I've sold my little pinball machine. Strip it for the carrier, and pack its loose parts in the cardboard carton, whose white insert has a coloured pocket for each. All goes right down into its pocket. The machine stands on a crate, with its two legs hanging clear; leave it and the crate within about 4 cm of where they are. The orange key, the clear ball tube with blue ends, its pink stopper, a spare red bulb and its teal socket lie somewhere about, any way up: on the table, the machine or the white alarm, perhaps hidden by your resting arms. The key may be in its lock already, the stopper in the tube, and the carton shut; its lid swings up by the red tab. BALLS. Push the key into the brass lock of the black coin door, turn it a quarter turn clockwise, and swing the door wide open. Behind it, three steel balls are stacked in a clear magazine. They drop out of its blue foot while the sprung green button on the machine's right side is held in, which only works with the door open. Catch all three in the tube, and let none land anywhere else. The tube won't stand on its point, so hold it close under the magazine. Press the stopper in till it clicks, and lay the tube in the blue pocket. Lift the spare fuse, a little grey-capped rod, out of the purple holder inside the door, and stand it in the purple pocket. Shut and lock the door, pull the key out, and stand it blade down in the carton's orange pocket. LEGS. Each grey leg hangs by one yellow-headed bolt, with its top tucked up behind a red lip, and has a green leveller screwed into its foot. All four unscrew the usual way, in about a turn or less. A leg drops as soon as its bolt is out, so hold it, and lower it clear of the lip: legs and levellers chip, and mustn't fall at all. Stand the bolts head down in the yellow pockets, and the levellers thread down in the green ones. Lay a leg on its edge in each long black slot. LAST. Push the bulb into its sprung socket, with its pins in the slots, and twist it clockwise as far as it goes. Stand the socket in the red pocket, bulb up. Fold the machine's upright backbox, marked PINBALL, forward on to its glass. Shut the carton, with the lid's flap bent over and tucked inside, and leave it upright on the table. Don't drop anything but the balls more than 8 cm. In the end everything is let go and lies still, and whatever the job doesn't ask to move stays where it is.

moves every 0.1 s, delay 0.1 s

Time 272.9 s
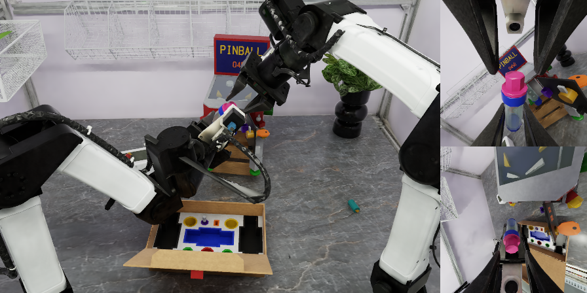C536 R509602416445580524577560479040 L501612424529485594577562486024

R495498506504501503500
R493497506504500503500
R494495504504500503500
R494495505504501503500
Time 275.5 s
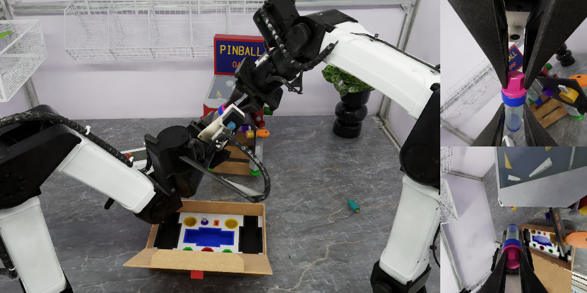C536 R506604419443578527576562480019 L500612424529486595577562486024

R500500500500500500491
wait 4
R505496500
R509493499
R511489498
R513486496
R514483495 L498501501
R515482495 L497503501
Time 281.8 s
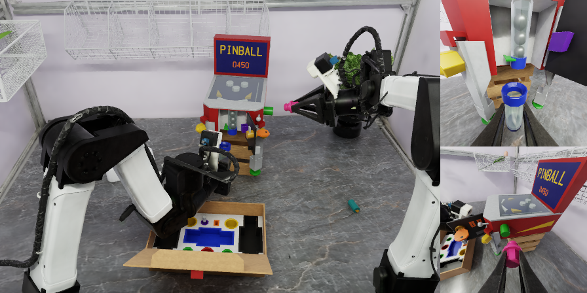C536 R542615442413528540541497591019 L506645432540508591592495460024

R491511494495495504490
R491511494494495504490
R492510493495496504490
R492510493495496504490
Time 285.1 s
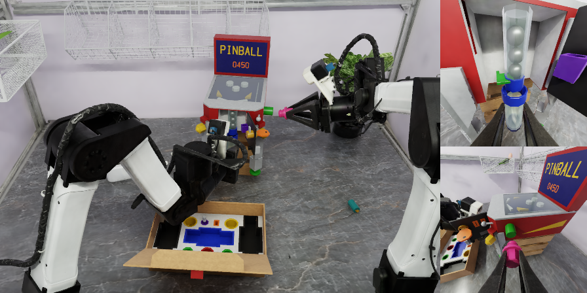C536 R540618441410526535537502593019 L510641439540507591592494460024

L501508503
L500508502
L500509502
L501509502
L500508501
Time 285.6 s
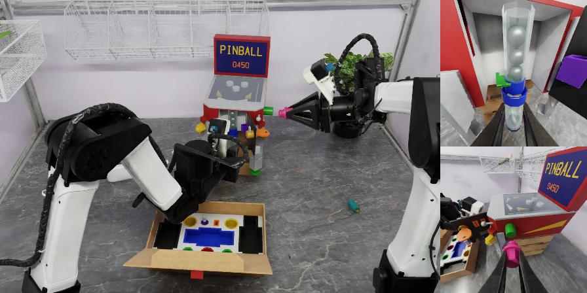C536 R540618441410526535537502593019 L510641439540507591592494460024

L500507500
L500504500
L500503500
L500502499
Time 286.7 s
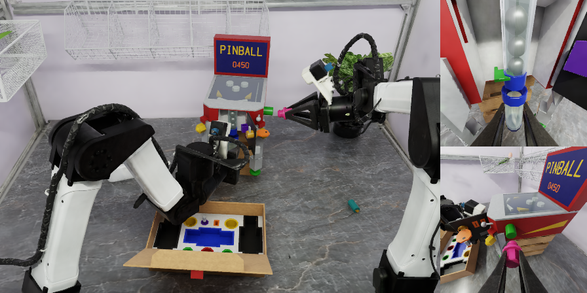C536 R539618441410526535537503593019 L511643439540508591592495460024

R492500503
R493500503
R493501502
R492502502
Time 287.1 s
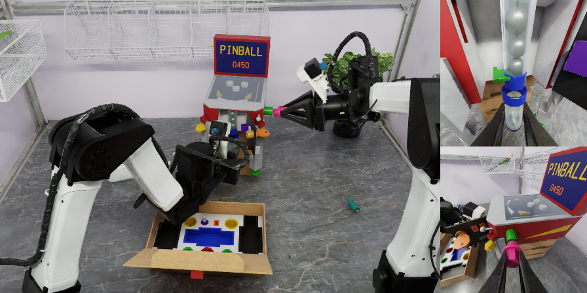C536 R536618441410526535537503593019 L511643439540508591592495460024

R491502501
R490502501
R490503500
R489503500
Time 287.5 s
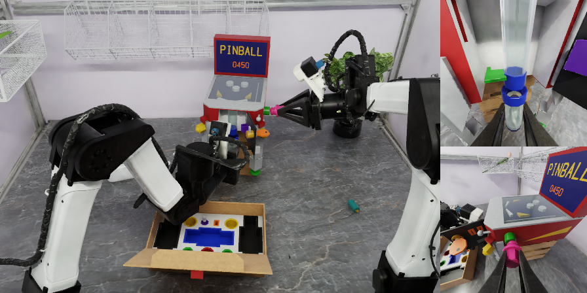C536 R534617442411527536538503592019 L510643439540509591592495460024

R500500500500500500490
R500500500
hold
hold
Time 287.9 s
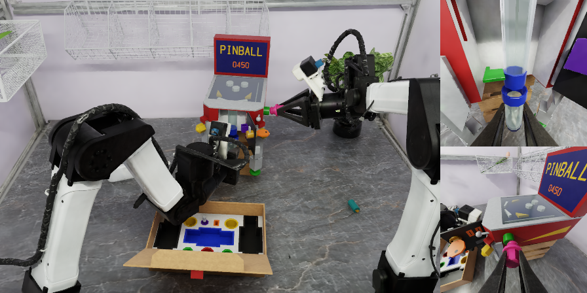C536 R535617443411527537539503592019 L510643439540509591592495460024

hold
hold
hold
hold
hold
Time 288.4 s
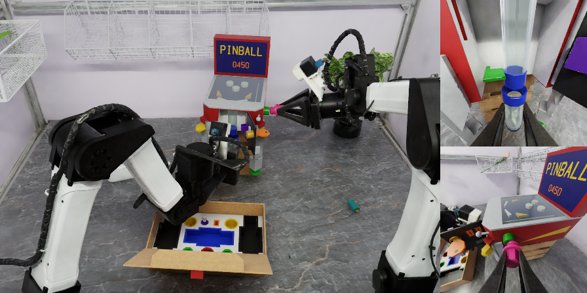C536 R535617443411527537539503592019 L510643439540509591592495460024

hold
hold
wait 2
R512502497 L498503492
R525503494 L496506483500501500490
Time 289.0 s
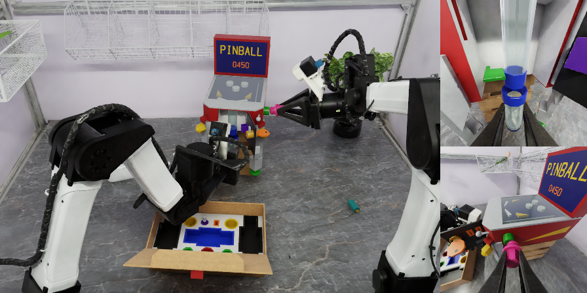C536 R535617442411527537539502592019 L510644439540509591592495460024

R527503486495502501490 L490503473501502502490
R522502478489505502490 L487494466502503503490
R509500470483509502490 L485477470506505507490
R501499465479512502490 L484464478509507511490
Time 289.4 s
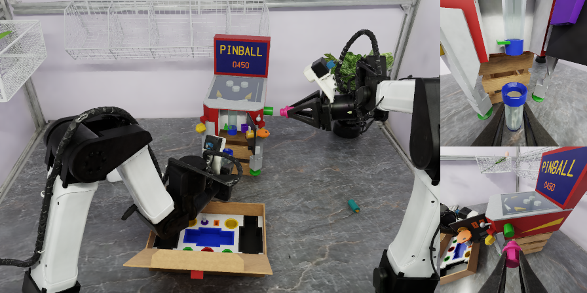C536 R540617439411528537540506591019 L506649430542514590591498458024

R499501467475515502490 L491463479510510516490
R499505472472517501490 L498474474507513521490
R500510474469519501490 L503486468505513525490
R501513476468520501490 L507494463503514528490
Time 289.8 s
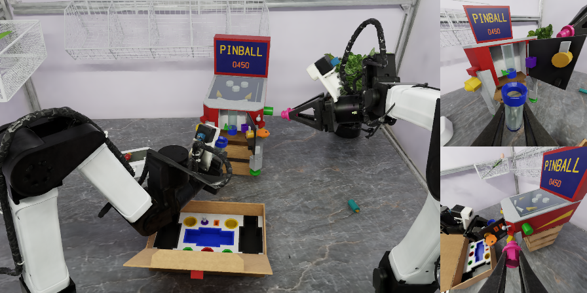C536 R539612429414532540548522585019 L502634423547507588587512452024

R502514478469520500490 L512499458502513528490
R502514480471520500490 L515501456502513527490
R503515485475517499490 L512506464500510524490
R503516487476517499490 L511508466500507523490
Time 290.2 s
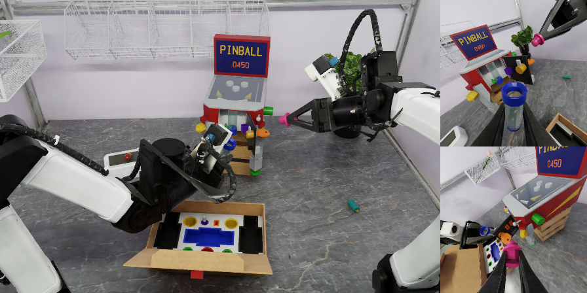C536 R537611421419540543558541570019 L506627410557512581575531442024

R503516488477516499490 L510505467501506522490
R503514488478516499490 L512498466502506520490
R502511486477517499490 L507493480502503514490
R501509484475519499490 L502494494502499509490
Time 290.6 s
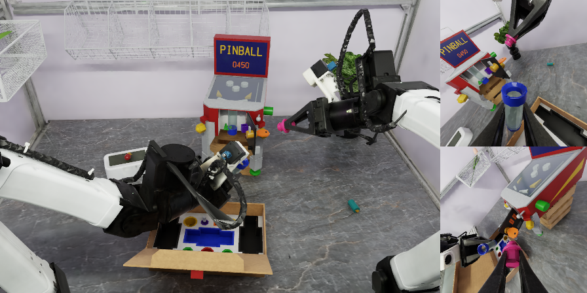C536 R535612416423548542564554555019 L510628398562522575563544436024

R500507483474520499490 L498499502501498506490
R500503484474522499490 L498500502500498505490
R501501486474522499490 L500497502501499503490
R500501487474523499490 L500496502
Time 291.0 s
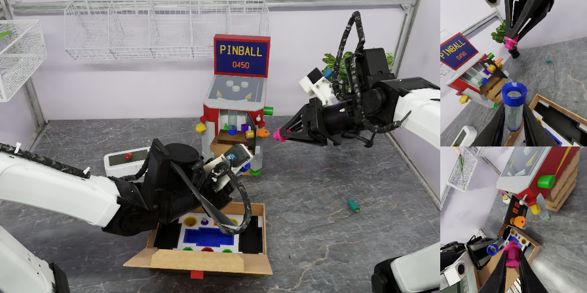C536 R532612408428558538569565532019 L510629397560525576560548436024

R500503488473523498490 L501494502
R500503488473523498490 L501494501
R500503490474524498490 L501496501
R499505492473524498490
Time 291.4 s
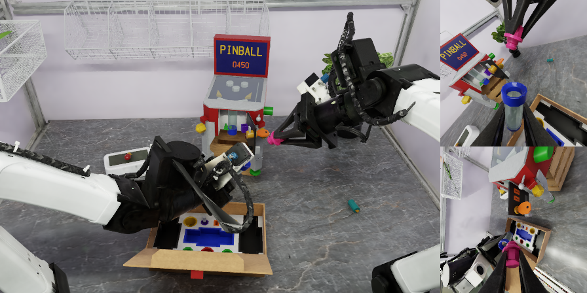C536 R528610401433567533572570503019 L510628397559525576560549437024

R498507493473524497490
R497508494472523497490
R497506494473523497490
R496506494474523497490
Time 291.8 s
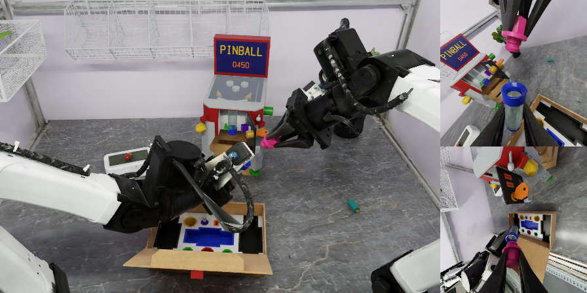C536 R525609397437574525570567477019 L510628397559525576560549437024

R495506494474523497490
R495506494474523497490
R500507499481519496490
R501511501487516497490
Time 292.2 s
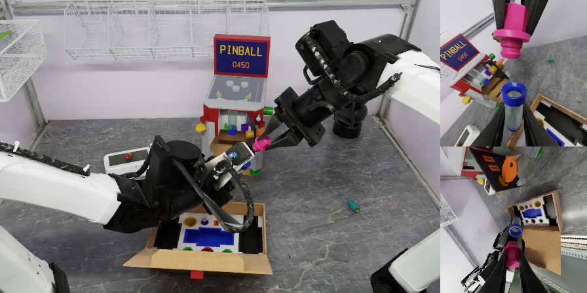C536 R520608392440579514564557449019 L510628397559525576560549437024

R501514503493513498490
R499515504495511499490
R498516506497510499490
R499513508499510499490
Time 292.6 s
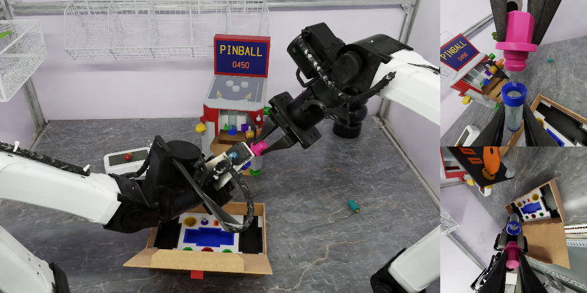C536 R518611391441580511560553440019 L510628397559525576560549437024

R498511508500509500490
R498511508501509500490
R500510508501508499490
R502508508502507499490
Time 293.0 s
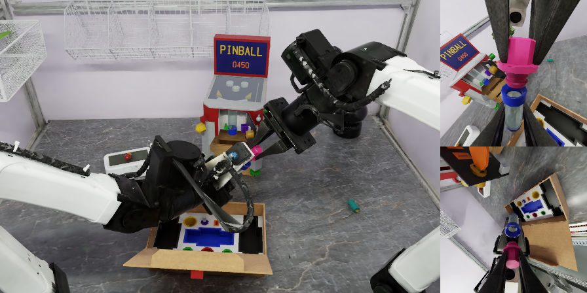C536 R517612390440579511557552437019 L510628397559525576560549437024

R504507509502506498490
R505507509502506498490
R505507508502505497490
R506507508502505497490
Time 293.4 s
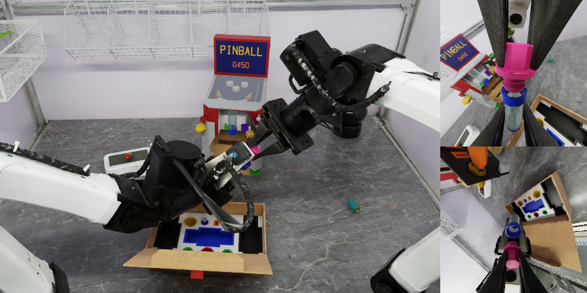C536 R516612391440579513555553435019 L510628397559525576560549437024

R505506506502504498490
R504504505502503498490
R502501503
R501500502
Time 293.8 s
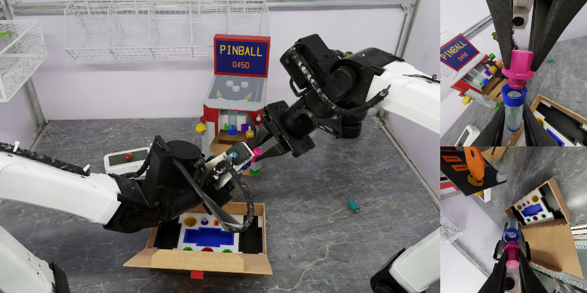C536 R517614392442580516554552434019 L510628397559525576560549437024

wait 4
R499502500
R498503501498499500490
R498504502
R497505502498499499490
R497505502
R497505502
R498504503
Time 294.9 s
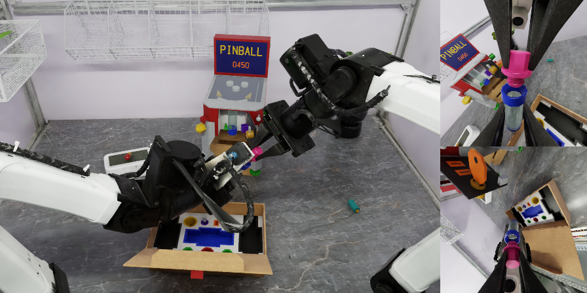C536 R517614393443580517554552434019 L510628397560525576560549437024

R498504502
R499503502
hold
hold
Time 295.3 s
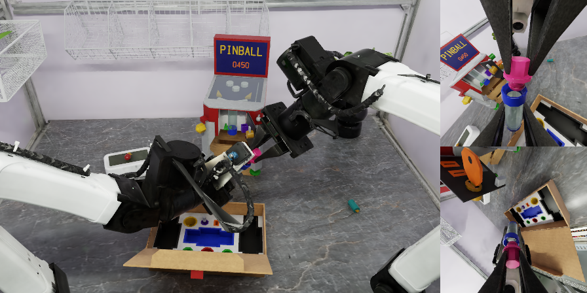C536 R517616393444581516555551434019 L510627397560525576560549437024

R499498500
hold
hold
R500498500
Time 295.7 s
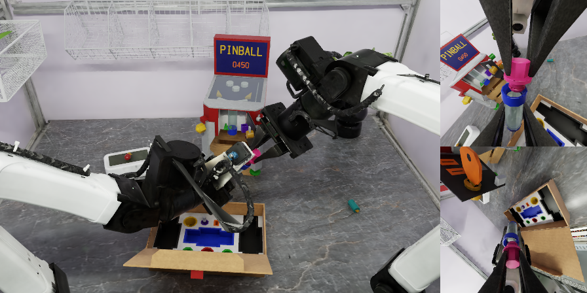C536 R517616393444581515555551434019 L510627397560525576560549437024

R500497500
R500498500
R500498500
hold
hold
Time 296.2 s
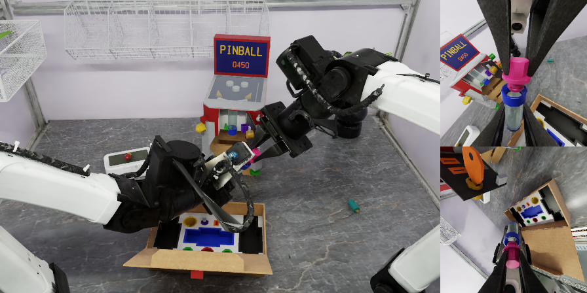C536 R516615393443581515555551434019 L510627397560525576560549437024

R499501500
R498502501499500499490
R497504501
R496505502498500499490
R497505501
R498503501
hold
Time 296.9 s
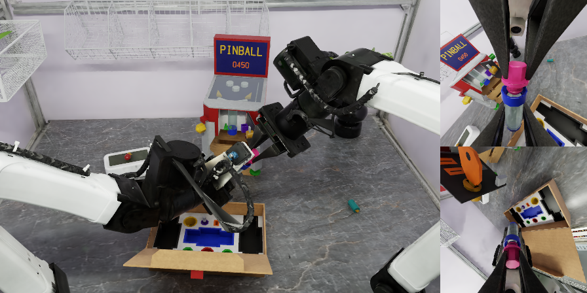C536 R516617394444582514556550434019 L510627397560525576560549437024

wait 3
R498503500499500499490 L501498499500500499490
R497506500498499499490 L502495499500501498490
R496509500497499498490 L503492498501501497490
R495511500497498498490 L505490498501502496490
R496513500497498497490 L505487498501502496490
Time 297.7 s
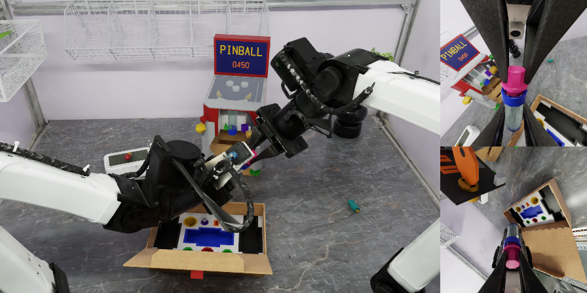C536 R515618394444582512556548433019 L510628398559525576560550437024

R496514499497498497490 L507485497502503495490
R497512499498498497490 L508483497502503494490
R497511499498498497490 L509478496503504492490
R498509499499499497490 L511475496503504491490
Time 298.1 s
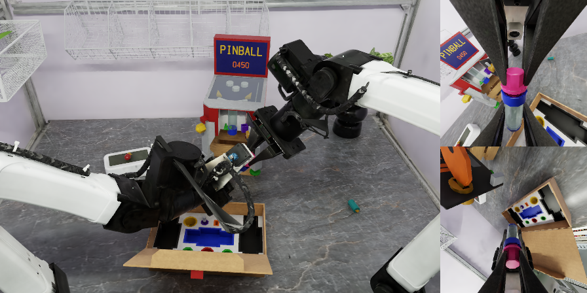C536 R514619395445583511557547432019 L509629398559527577559550437024

R498509499499499497490 L512472496503505490490
R498509499 L513470495504505489490
R498509499 L513470495504505489490
R499507499 L513470495504505489490
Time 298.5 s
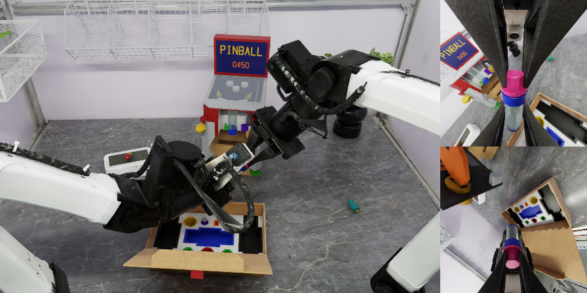C536 R514619394445583510558546432019 L509628397559527576559550437024

R499506498 L513471495504505489490
R499507498 L512471495504505490490
R499507498 L512471495504505490490
R499507498 L513471495504505489490
R499506498 L512471496504505490490
R499506498 L512471496504505490490
R501503499500499499490 L510475498503504491490
R503500500500500500490 L507477499503503492490
R504496500501500500490 L506480500503502493490
R505494501502500501490 L505483500502502494490
R505495501 L504487500502501495490
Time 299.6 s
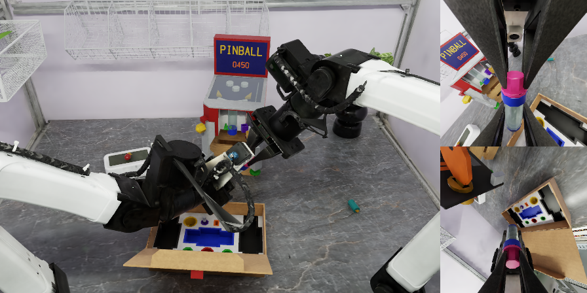C536 R514619395445583511558547433019 L510627398559526577560550437024

R505496500 L502491501501501496490
R503498500 L500495501501500497490
R503498500 L499498502501499498490
R503498500 L498500502500499499490
R503498500 L497503503500498500490
R503498500 L497503503
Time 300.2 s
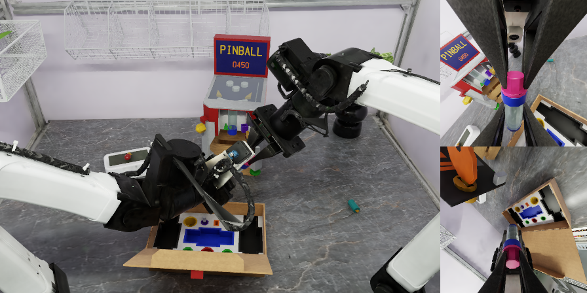C536 R514618395445583511558547434019 L510627398559525576560549437024

R503498500 L497503503
R503499500 L496504503
R502500500 L496505503
R502501500 L496505502
